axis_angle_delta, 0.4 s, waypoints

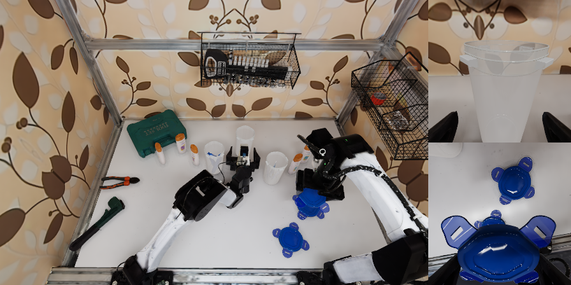R 224 -247 194, -1 0 -100, -25 -97 0, 87. L 496 -54 68, 100 -9 3, -9 -100 2, 94. Camera -119 61 887, 63 1 -78, 0 -100 -1

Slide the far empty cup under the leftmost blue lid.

right position: 0.0 0.0 0.0; rotation: -0.43 -0.07 -0.90 0.1; gripper: 8.0
left position: 2.6 -0.5 -1.0; rotation: 0.40 0.59 -0.70 1.7; gripper: 6.2
